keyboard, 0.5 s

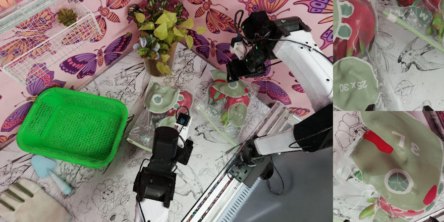R 268 563 377, -4 99 12, 97 1 26, 67. L 59 586 157, 40 67 63, 89 -12 -44, 40. Camera 749, 1 92 39, 100 -1 0

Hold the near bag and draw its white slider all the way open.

R> x1 L> d5 w3 e1 x1
